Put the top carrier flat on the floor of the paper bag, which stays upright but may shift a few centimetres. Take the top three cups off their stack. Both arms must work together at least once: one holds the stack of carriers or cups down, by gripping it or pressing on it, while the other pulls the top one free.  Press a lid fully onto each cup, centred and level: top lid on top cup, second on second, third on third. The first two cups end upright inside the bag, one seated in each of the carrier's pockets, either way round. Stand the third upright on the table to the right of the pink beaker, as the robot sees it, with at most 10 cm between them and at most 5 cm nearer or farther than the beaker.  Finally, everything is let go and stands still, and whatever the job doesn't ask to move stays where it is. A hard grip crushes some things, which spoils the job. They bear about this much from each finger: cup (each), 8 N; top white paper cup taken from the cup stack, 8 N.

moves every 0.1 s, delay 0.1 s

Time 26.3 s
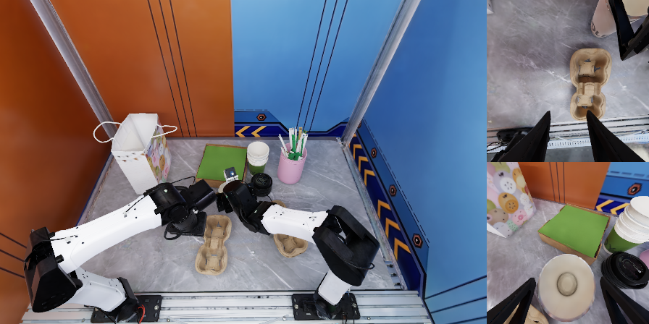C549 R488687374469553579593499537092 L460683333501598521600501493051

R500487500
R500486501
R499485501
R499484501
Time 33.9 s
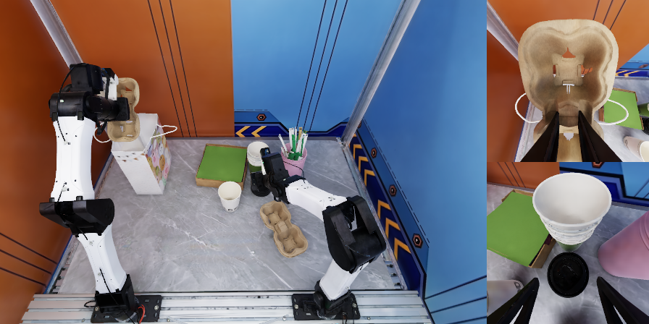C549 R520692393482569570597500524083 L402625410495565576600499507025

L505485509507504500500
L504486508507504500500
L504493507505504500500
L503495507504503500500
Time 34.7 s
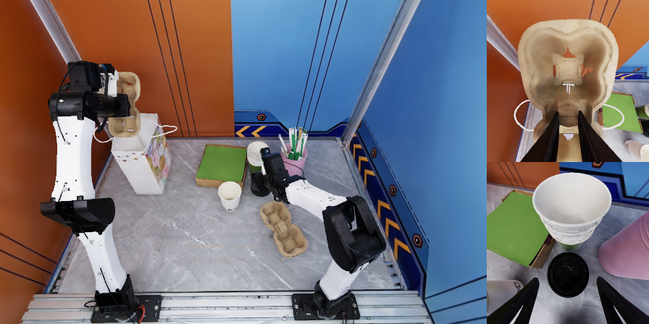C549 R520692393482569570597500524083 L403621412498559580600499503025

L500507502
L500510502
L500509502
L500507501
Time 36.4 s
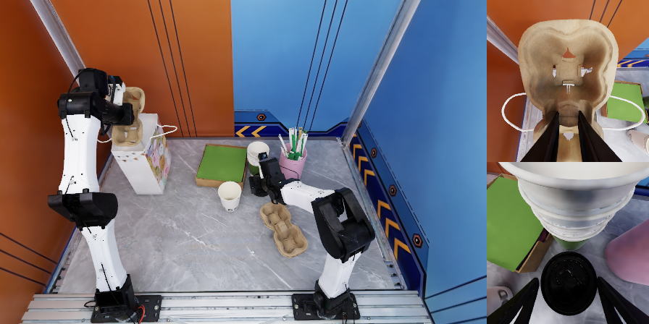C549 R519701396483570569597500524083 L401638414499574567600499502025

R500500506504500501500 L500552508490500501500
R501501504 L500538508495500501500
R502500503 L500537507497500501500
R502500502 L500533504498500501500
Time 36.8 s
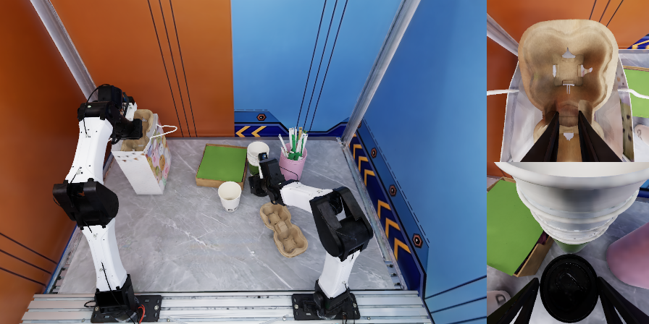C549 R518702397482569570597500524083 L401660415500585553600498502025

R502500502 L501533502498500502500
R502500502 L501531500498500502500
R501500501501500500495 L501532498496500502500
R501500501500500500495 L501533497494500502500
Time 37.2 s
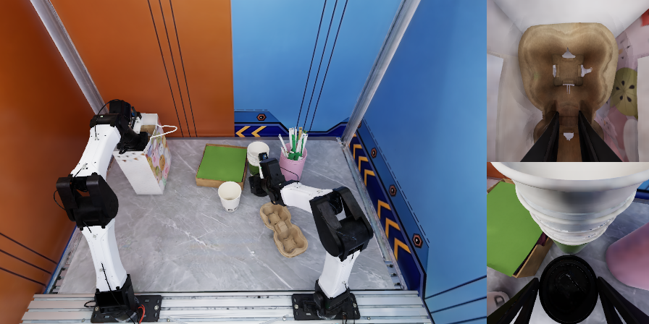C549 R519702397482568571597500524082 L400677415500590544600498503025

R500500500500500500490 L502536498492500501500
R500500500500500500490 L502546498489501501500
R500501500500500500490 L503557497486501501500
R500500500500500500490 L503564495484501501500
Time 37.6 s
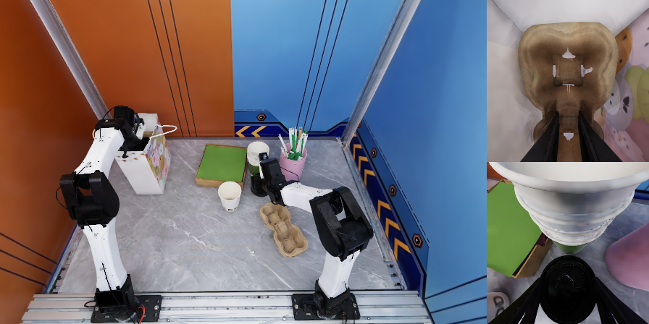C549 R519702397482568572597500525070 L400685415500592539600499503025

R500496499500500500490 L504555493486501501500
R500491499500500500495 L504546492487501501500
R501482495499500500495 L504535493490501501500
R501472491499500500495 L504530494491501501500
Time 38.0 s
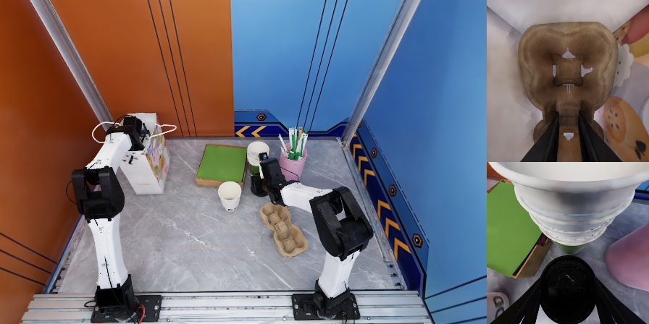C549 R519702397482568571597500525068 L400700414500596528600499503025

R501459484500500500505 L504522496493501501500
R499446480 L504516497495501501500
R492431480 L504510497496501501500
R485423480502499501500 L504508496496501501500
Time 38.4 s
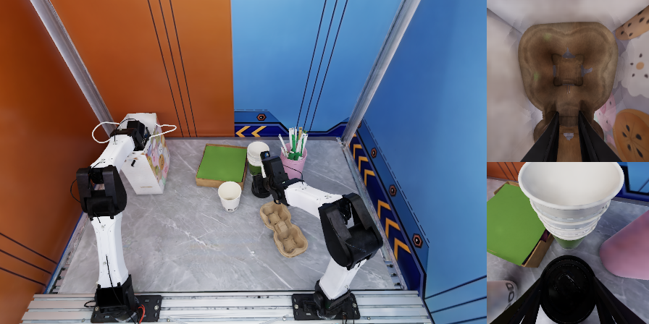C549 R520694393482569570597499525068 L400705414500597524600499503025

R475439474501494501500 L504507496496501501514
R472460465499489500500 L504508495496501501512
R468486456497484499500 L504509494496501501507
R463498453497479498500 L504510494495501501500
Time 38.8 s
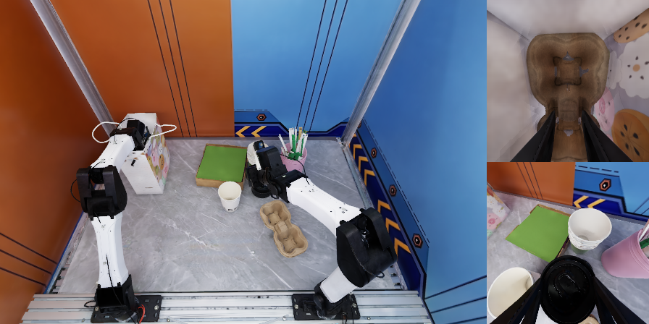C549 R511676387475566571594500533068 L400705415500597525600499503037

R461503453498476499500 L504504492496500500500
R461503454499475499500 L503497491496500500500
R469498465500480501500 L501480492500500500500
R476493474501484502500 L500467494503500500500
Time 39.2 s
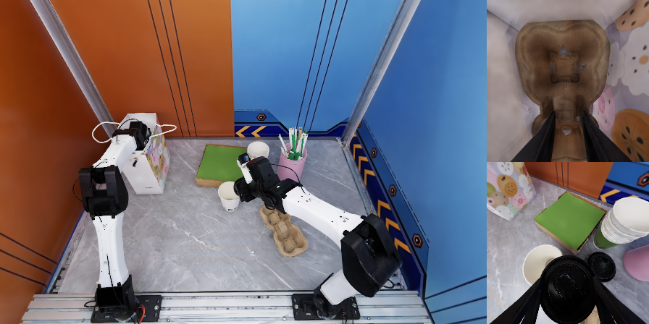C549 R500680374462569561585499553068 L401706413500598521600500502037

R486489484502491502500 L500453495506500500500
R492487490502494502500 L500438497510500500500
R494487493502496502500 L500423497513500500500
R496487494502497503500 L500415497515500499500
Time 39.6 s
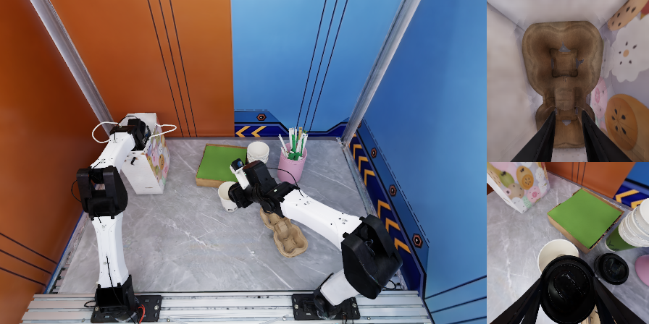C549 R496681370457570557580500560068 L401700411500598521600500502037

R497487494502498503500 L500413496516500499500
R497487495502498503500 L500417493515500499500
R497489495502499502500 L500420488515500499500
R498494496 L501421485516500499500
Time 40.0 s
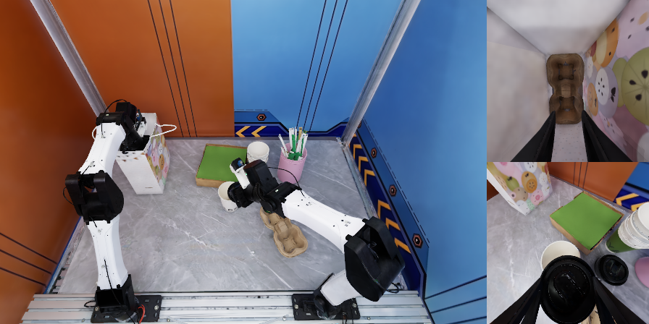C549 R496679369455568557579500562068 L401678413499594535600501502037

R499499498 L501420478517500498500
L500417474518500498500
L499417471518500499500
L498420470518499499500
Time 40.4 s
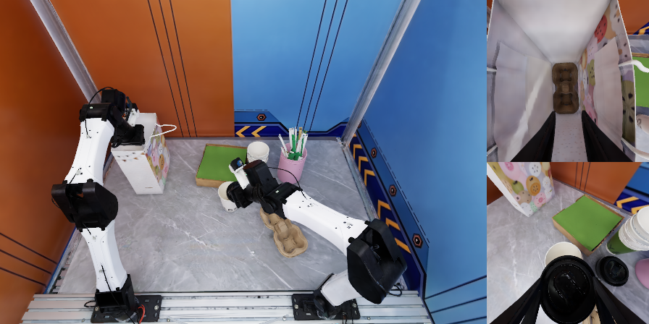C549 R495677369454568558578500562068 L402658408499588548600500501037

L497435476515499499500
L496449482513499499500
L496467489509499499500
L497479492506500499500
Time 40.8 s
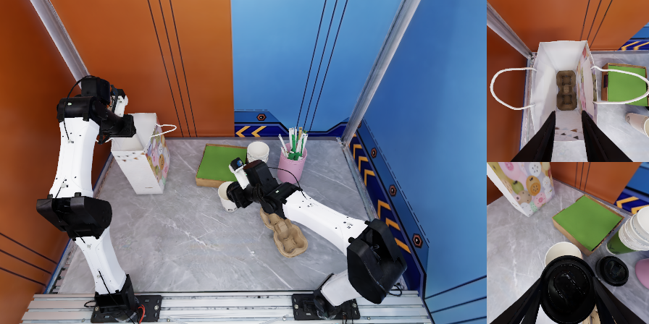C549 R495678369454568558578500562068 L402642403498581558600501502037

L498483494505500499500
L498482494505500499500
L498482495506500499500
L498482495506500499500
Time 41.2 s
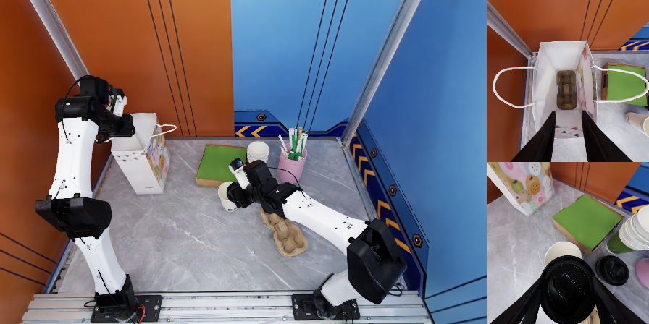C549 R495678368454568557578500562068 L402641402499581558600501502037

L498484496505500499500
L499487497504500499500
L500494500
L500498502
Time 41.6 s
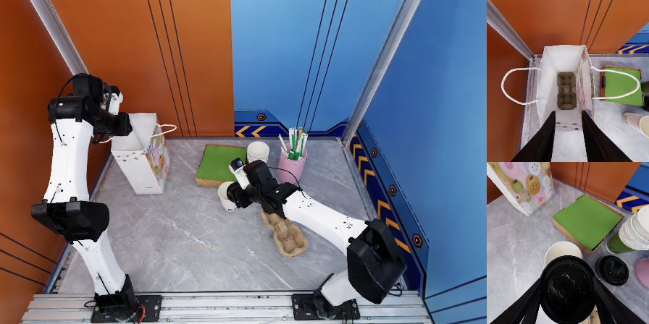C549 R495678368454568557578500562068 L401637401499579561600499502037

L500499502
hold
hold
hold
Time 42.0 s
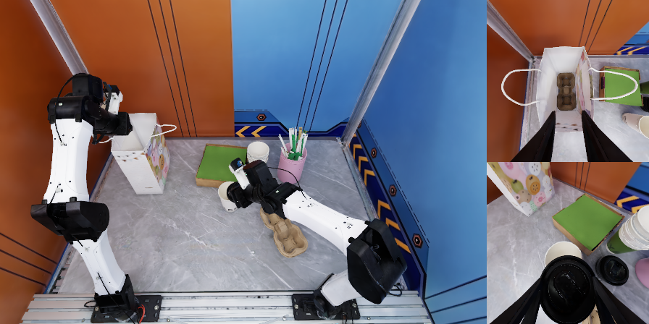C549 R495678368454568557578500562068 L402637401500579562600499502037

R496502503 L505502491500501501500
R492504506 L511504482499503501500
R485507512500499500500 L523508462497506501500
R478509517 L533507450498509501500
R473505521502498502500 L543511445497512501505
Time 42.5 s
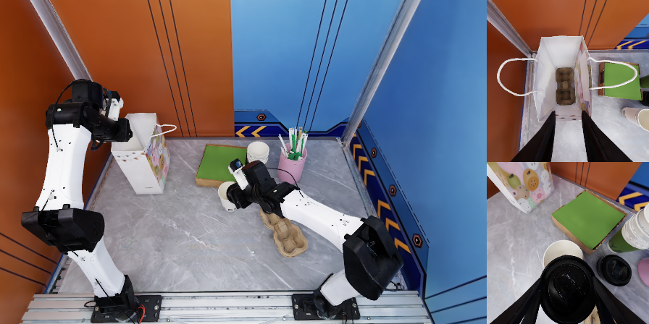C549 R494681369455570556578500562068 L404639393501580559600499500037

R472501522503498503500 L547513447496513501505
R478496517504499503500 L548520455494513502511
R484494512504499503500 L549529460491512502509
R489493507504499503500 L551536465488511503518
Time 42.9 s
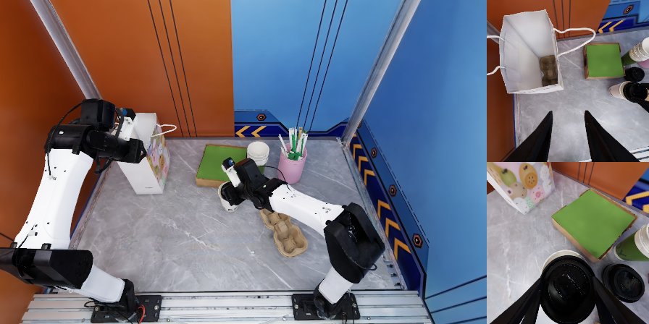C549 R489684374455571555577500563068 L420641374510582557599499484047

R491494506503499503500 L552538468487510504514
R492495506503499502500 L551539473487509505521
R492497505 L550540474486507505515
R493499505 L536533481488504505513
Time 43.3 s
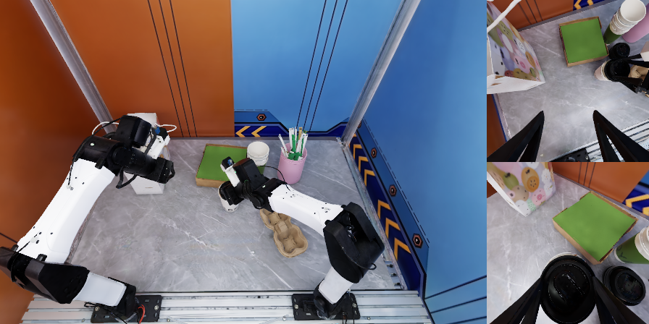C549 R488684374454570555577500564068 L440651364517587546594499467073

R493502505 L524529488490501505506
R493506505 L509524494491498505500
R494510504 L501521497493497505500
R495512503 L498517497494497504500
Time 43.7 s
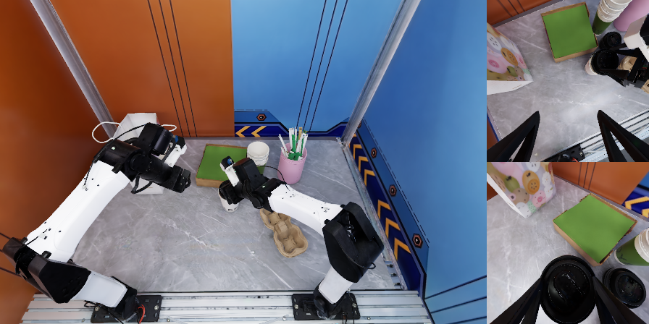C549 R487684375453568556577500564068 L448655361518590540593498462082

R496513501 L498516496494498504500
R496510501 L499515496494498504500
R496507501 L499515497495498504500
R496506501 L499514497495499504500
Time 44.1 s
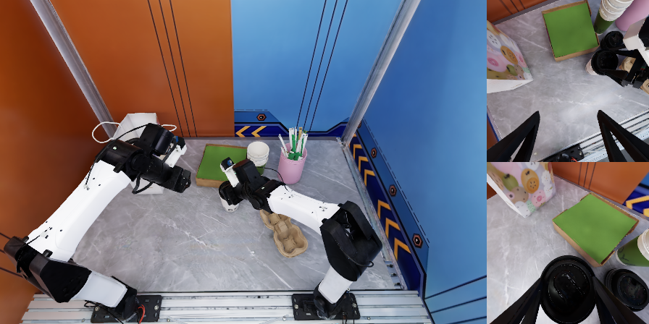C549 R487685375453568556577500564068 L448656361517590540593499464082

R496507501 L498511497496499503500
R496507501 L499505498498500502500
R497507500
R498504500
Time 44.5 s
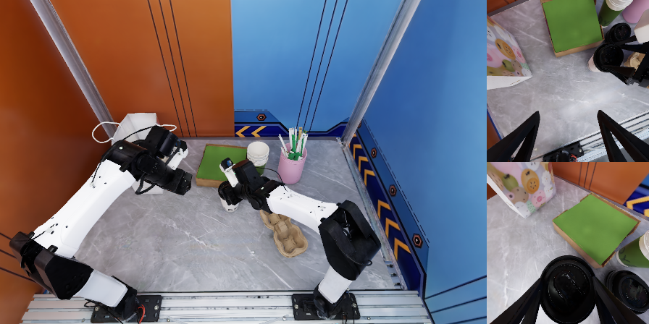C549 R486686376453567557577500564068 L448659360514592536593500464082

R500504499
R501504499
R501504498
R501504498
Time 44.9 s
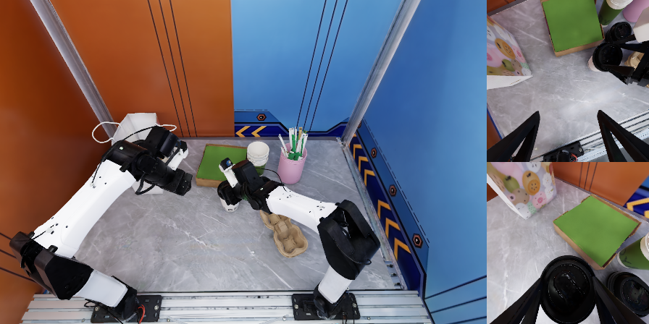C549 R486686376452567557577500564068 L448659360514592536593500464082

R501503498
R501503499
R501503499
R501503499
R501503499
R501503499
R501504499
R501505499
R501507499
R501509499
R500506500
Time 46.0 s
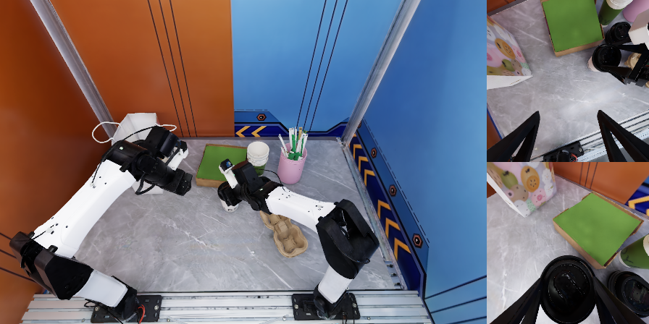C549 R486687376453567557577500564068 L448659360514592536593500464082

R501507499
R501507499
R502507499
R502507498
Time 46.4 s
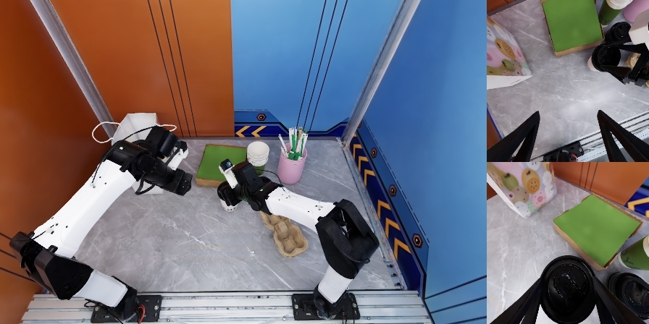C549 R486687376452567557577500564068 L448659360514592536593500464082

R502507498
R502506498
R502505498
R502505498
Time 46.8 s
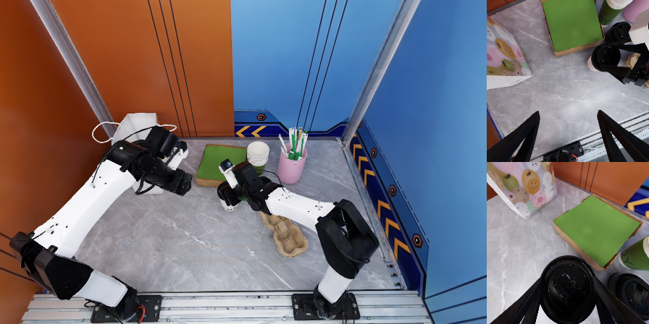C549 R486687376452566558577500564068 L448659360514592536593500464082

R502504498
R502504498498501499516
R502504498498501499516
R502502498498500499511
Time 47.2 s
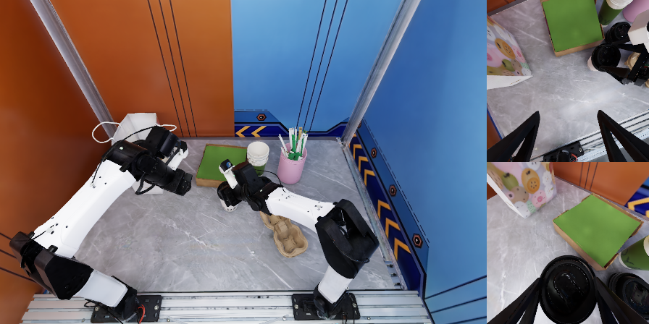C549 R485687376451566557576500564077 L448659360514592536593500464082

R504503499
R504503499
R503501499
hold
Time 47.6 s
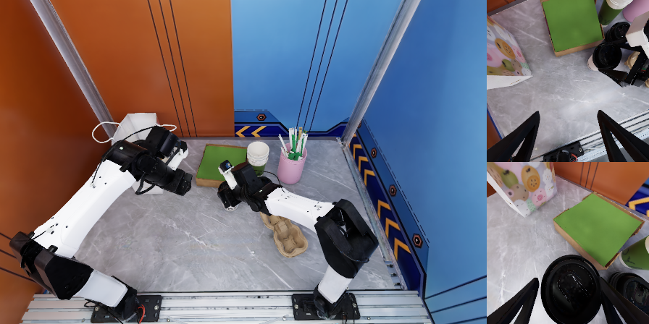C549 R486688376452567557577499564083 L448659360514592536593500464082

hold
R500494499
R500488498
R504477502500503501500
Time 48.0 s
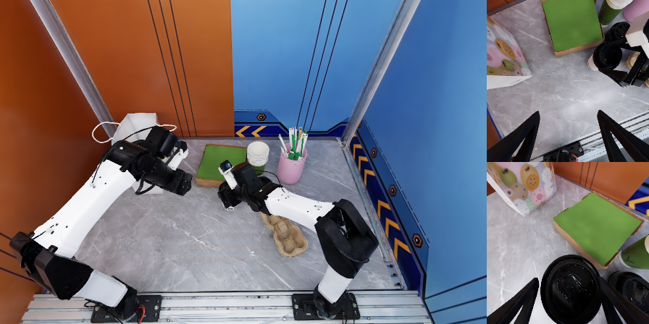C549 R486688376453568557577499564083 L448659360514592536593500464082

R507467506502507502500
R520460518505517504500
R531453529509526506500
R541447542514535508507 L511505503498498500500
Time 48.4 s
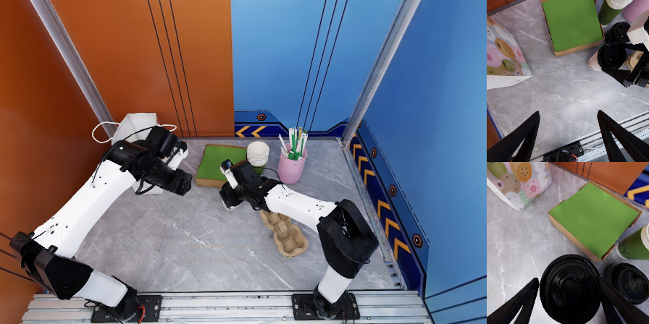C549 R490688375460574555581499559083 L448659360514592536593500464082

R545440551519540509507 L522510506496496501500
R544440556522538510506 L542519513494493502500
R542442559522536509500 L554525519492489503500
R537452560520529509500 L554528521492487503500
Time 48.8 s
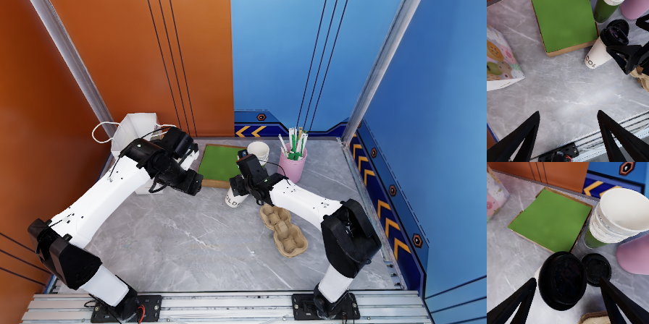C549 R504684385483571569596495529091 L458663362513594531593499464082

R531459562518523508500 L549529521493486503500
R522467552516515507500 L537525519495487503500
R513468544515509507500 L531521519496489503500
R502463532516505507500 L519515514498492503500
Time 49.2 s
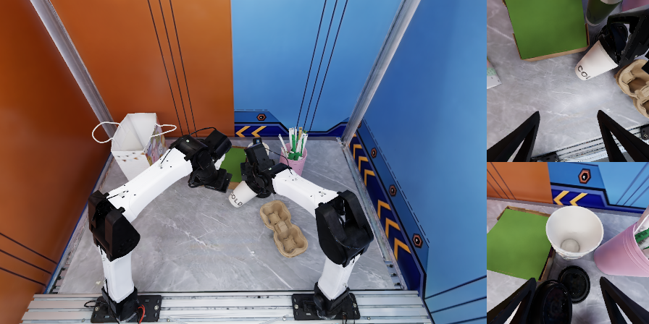C549 R515683398498568573599494508091 L477674369508597525596499472082

R496459526516503507500 L509511510498494503500
R493458522516502507500 L499506504499496503500
R493459521516502507500 L496501503500497502500
R494461520515502507500 L496500502500498502500
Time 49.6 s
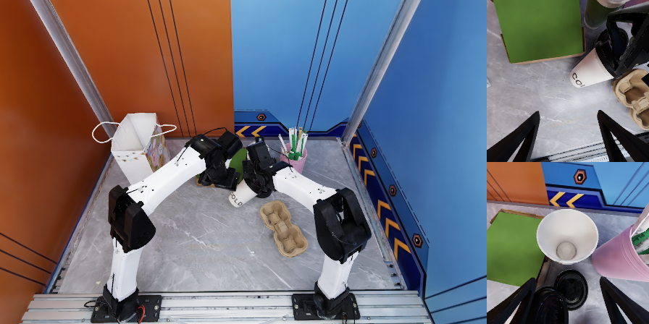C549 R516684400499567574600494507091 L482678371507597523597499476082

R494461520515502507500 L496500502500498502500
R495464518514502506500 L496500502500498502500
R497471514512502505500 L495500502500498502500
R499480509509501504500 L496501502500498502500
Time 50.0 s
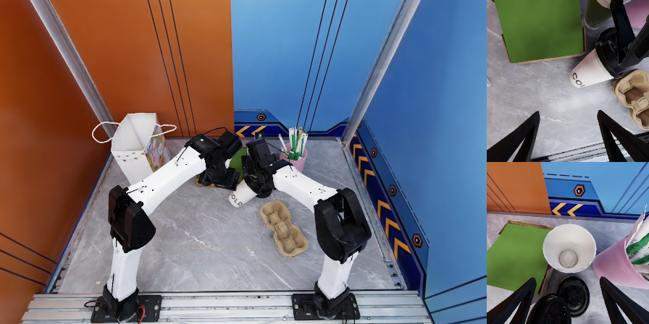C549 R515678404498562579600497506091 L481677372507597523597499476082

R499486505506501503500 L496502501
R500490502504500502500 L498502501
R501494500
R501496499
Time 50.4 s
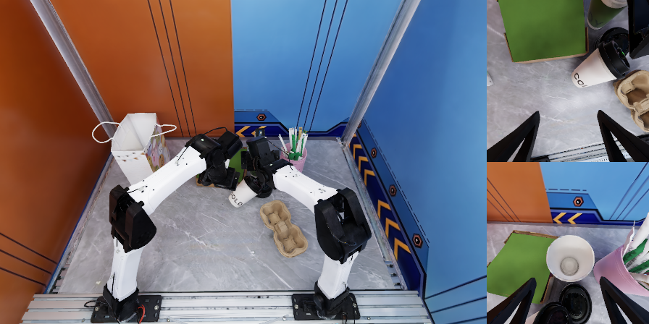C549 R514675406497557582600499505091 L481678372505597523597501477082

R501498498
R500501497
R500503498
R500505498
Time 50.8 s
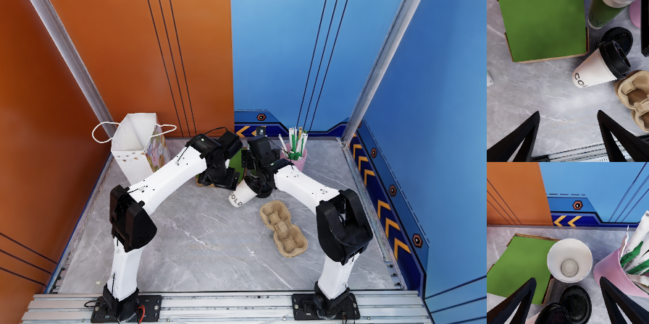C549 R515673406496555583600500504091 L481678372504597523597501478082

R500505498
R500505498
R500505498
R500504498
R500503499
hold
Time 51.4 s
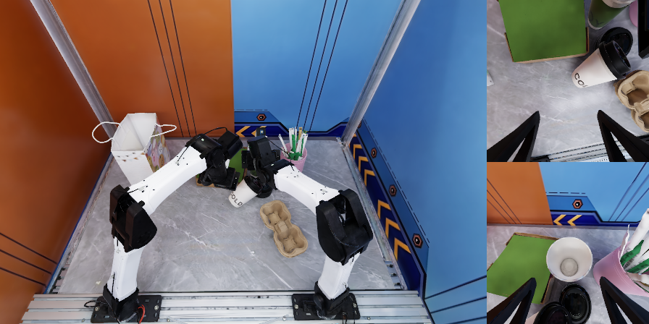C549 R515674406497556583600500504091 L481678372504597523597501478082

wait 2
R502500488
R505499476
R513496455
R519491443
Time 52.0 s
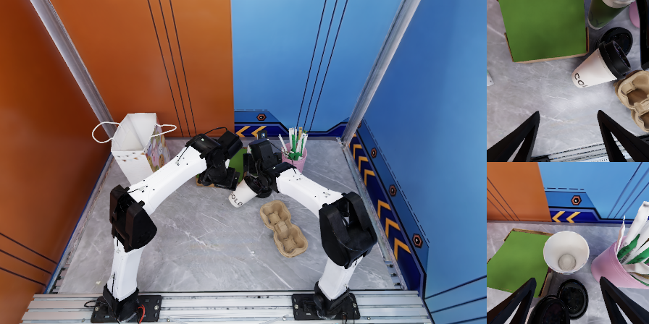C549 R517675401497557582600499504091 L481678372504597523597501478082

R528490442
R536491449
R550496463
R560503472498502499500
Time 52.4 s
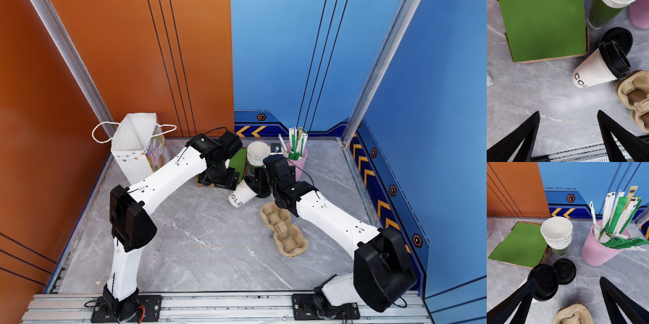C549 R527670383495555584600501505091 L481678372504597523597501478082

R565506481497500498500
R561507484496497498500
R542507488496494498500
R524508491496493498500
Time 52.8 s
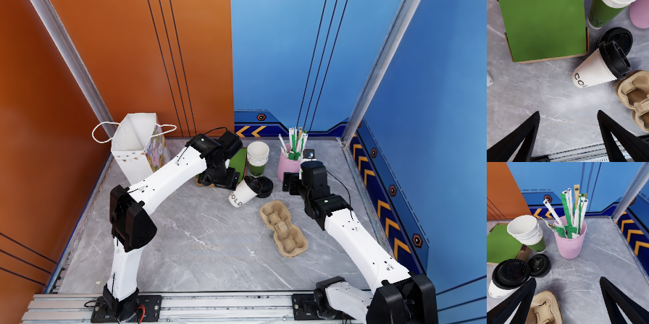C549 R552669376503554584600501496091 L481678372504597523597501478082

R503509495496491499500
R495509498497492500500
R494507499497494500500
R495506499498496500500
